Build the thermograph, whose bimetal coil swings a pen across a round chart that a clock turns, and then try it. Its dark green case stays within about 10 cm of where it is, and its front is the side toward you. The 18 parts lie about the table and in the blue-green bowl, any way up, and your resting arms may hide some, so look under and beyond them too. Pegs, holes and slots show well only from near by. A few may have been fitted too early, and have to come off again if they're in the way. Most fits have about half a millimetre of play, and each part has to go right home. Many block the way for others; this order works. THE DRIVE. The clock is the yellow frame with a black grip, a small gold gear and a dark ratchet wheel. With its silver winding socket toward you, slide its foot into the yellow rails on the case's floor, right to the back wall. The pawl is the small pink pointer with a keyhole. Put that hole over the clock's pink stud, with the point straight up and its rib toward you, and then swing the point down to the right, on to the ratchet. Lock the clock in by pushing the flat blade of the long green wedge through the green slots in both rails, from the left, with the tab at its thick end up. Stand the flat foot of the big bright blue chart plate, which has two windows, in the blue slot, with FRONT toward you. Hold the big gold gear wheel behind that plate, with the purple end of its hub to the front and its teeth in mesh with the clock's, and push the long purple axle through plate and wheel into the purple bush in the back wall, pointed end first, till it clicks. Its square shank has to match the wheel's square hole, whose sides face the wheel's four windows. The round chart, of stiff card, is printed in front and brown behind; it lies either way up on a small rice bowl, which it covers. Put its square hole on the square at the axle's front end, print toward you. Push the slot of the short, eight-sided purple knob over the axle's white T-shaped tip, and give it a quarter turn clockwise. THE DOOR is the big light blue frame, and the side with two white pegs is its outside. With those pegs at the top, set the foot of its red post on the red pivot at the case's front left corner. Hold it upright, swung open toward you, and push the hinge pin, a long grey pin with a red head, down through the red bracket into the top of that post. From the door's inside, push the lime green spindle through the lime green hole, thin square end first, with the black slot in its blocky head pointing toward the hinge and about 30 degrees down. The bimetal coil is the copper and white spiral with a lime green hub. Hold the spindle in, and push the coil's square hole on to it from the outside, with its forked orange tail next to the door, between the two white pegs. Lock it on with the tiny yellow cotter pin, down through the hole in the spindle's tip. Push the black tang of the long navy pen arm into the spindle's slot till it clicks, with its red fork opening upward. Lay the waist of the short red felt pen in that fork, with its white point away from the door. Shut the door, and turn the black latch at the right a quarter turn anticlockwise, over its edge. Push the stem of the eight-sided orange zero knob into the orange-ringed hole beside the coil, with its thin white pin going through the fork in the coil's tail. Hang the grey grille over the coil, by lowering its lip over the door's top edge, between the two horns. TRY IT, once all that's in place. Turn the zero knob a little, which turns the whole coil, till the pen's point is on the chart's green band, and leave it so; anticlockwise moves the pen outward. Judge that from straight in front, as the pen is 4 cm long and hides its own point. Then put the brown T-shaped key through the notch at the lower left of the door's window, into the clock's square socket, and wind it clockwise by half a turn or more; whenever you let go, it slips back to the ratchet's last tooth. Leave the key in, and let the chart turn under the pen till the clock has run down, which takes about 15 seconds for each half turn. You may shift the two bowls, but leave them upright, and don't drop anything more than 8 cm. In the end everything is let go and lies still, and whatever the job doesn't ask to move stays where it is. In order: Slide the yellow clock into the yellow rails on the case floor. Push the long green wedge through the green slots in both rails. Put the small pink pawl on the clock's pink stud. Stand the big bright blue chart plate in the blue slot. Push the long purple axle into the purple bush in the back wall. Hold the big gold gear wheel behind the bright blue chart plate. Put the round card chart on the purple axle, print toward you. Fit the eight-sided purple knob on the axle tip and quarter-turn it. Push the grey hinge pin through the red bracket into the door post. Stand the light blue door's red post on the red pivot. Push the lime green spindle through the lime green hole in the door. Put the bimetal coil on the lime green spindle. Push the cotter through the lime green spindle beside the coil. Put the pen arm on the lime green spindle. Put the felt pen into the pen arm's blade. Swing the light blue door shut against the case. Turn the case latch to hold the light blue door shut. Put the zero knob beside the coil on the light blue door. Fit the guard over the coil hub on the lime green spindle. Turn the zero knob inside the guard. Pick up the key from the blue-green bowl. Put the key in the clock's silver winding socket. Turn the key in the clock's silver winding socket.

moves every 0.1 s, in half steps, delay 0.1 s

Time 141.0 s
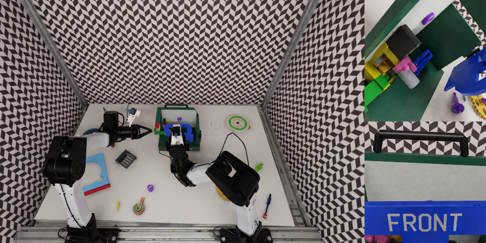C550 R493673381498502600600495502028 L460683386593523527535430438020

R509464516510506512490
R509466516510506512490
R509466516510508512490
R509468513509506511490
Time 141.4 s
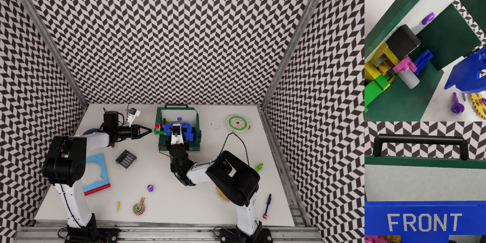C550 R493672382498501600600496502028 L460683386593523527535430438020

R505476506508504509490
R504488502505504506490
R503492500
R503498500
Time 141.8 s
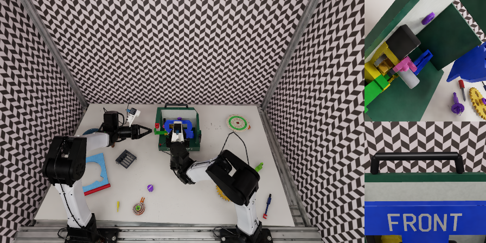C550 R494668383499498600600500501028 L460683386593523527535430438020

hold
hold
hold
hold
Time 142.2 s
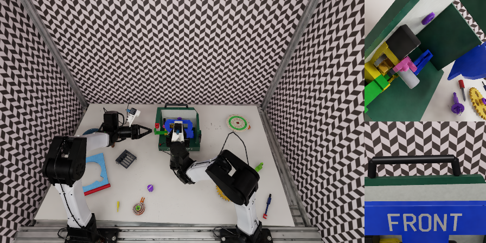C550 R494668383501497600600501499028 L460683386593523527535430438020

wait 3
R499502498500498497490
R500502497502496499490
R496502498500494497490
R492504497500492497490
R493512519499492496490
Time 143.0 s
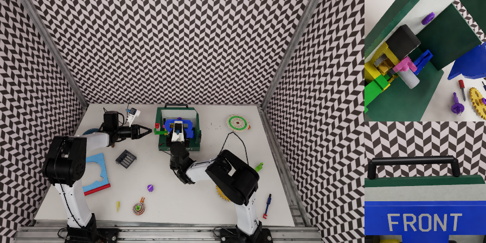C550 R494668383501496600600501500028 L460683386593523527535430438020

R494516539499494496490
R496514541
R498506541502498499490
R496502535
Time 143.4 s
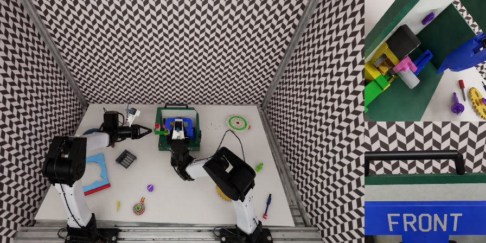C550 R494670388500497600600500500028 L460683386593523527535430438020

R496502535502498499490
R501502531
R499500520
R495498510
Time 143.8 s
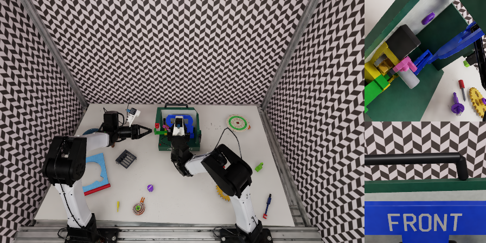C550 R495671393501496600600501499028 L460683386593523527535430438020

R493498504502496499490
R494504502
R494512502
R496514501499498498490
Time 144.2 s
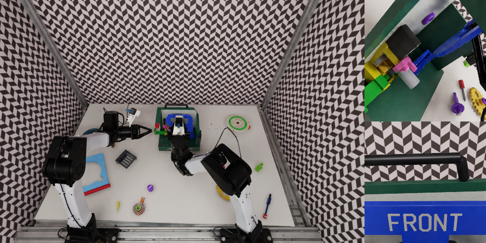C550 R495671394501496600600501499028 L460683386593523527535430438020

R496514501
R496510501
R497506500
hold
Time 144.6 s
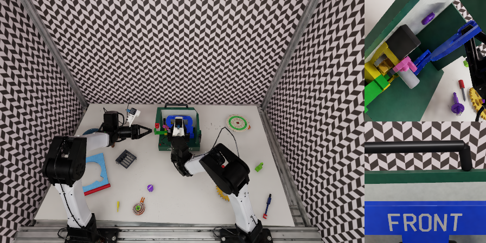C550 R494674394501497600600500499028 L460683386593523527535430438020

hold
R497496500
hold
hold
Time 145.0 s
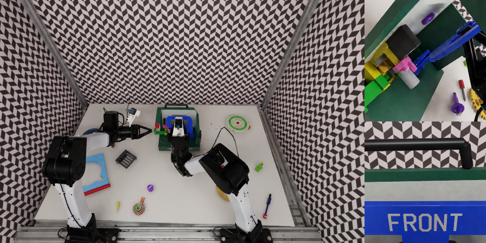C550 R494674394501497600600500499028 L460683386593523527535430438020

hold
hold
hold
hold
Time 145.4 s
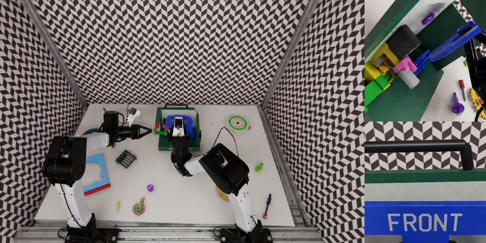C550 R494674394500496600600501500028 L460683386593523527535430438020

hold
hold
R500504500502498499490
R500508500
R500514500
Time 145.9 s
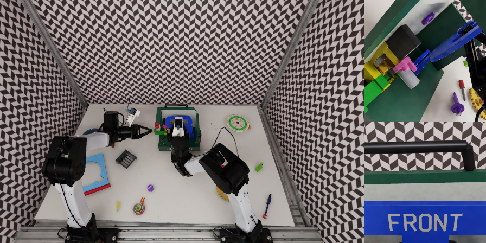C550 R494673394500496600600501500028 L460683386593523527535430438020

R503520500
R503522500500500494490
R504518499
R504512499
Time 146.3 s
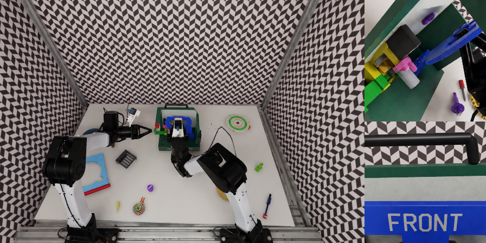C550 R493675394499495600600501501028 L460683386593523527535430438020

R506506500
R507506499
R507508499
R507508499
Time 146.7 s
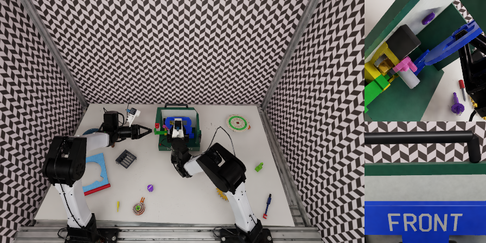C550 R493676394499494600600501501028 L460683386593523527535430438020

R507508499
R504508499
R502506499
hold
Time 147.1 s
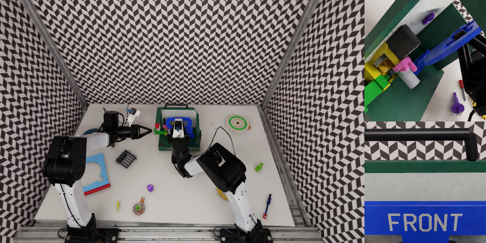C550 R494676394499495600600499501028 L460683386593523527535430438020

hold
R500504500
R500506500
R500506500
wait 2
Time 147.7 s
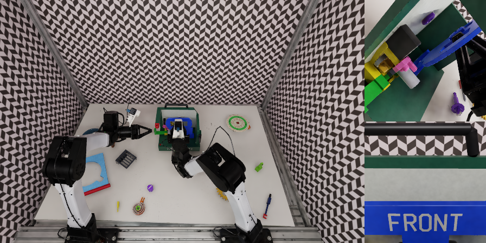C550 R494677394499495600600499501028 L460683386593523527535430438020

hold
hold
hold
hold
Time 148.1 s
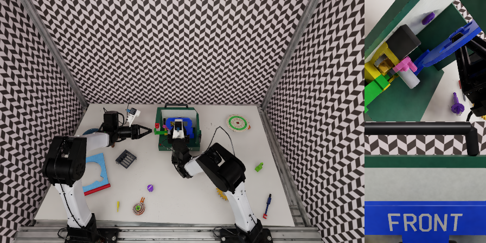C550 R494677394499495600600499501028 L460683386593523527535430438020

R502500499498502501509
R502500499
hold
R499498498
R499500498
hold
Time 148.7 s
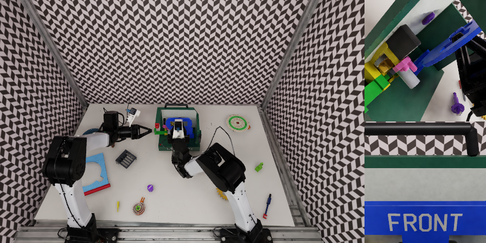C550 R494677394499495600600499501028 L460683386593523527535430438020

R503500500
hold
R501500502
hold
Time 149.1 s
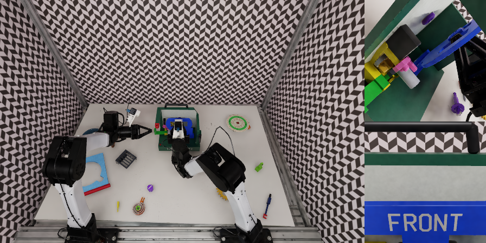C550 R494678394499496600600498501028 L460683386593523527535430438020

R500500500
hold
R500502500
R500506500
R500508500
R500510500
R500508500
R500506500
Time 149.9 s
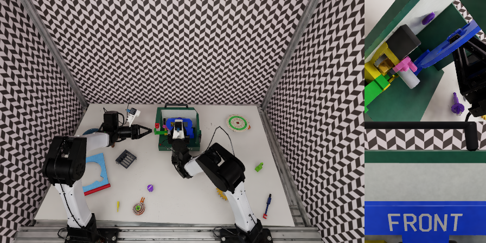C550 R494678394500496600600499500028 L460683386593523527535430438020

R500506500
R500506500
R500506500
R500506500
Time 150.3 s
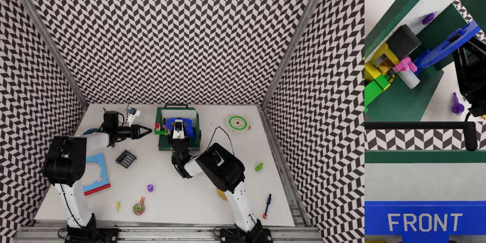C550 R494678394500496600600499500028 L460683386593523527535430438020

R500506500
R497506500
R497506500
R497506500
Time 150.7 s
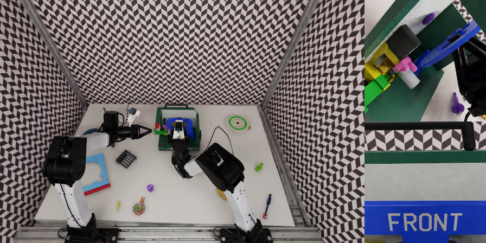C550 R494678394500495600600500500028 L460683386593523527535430438020

R498506501
R498506501
R500506500
R500506500
R500504500
R500504500
R500504500
R500504500
R499504498
R500504500
hold
R500496500
R502488499
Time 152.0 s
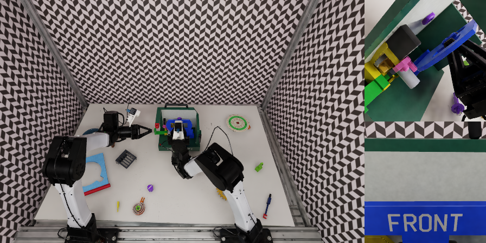C550 R494681394500497600600498500028 L460683386593523527535430438020

R502486499
R502486499
R502510496500500500500
R502528496496500495500
R505542496493502492500
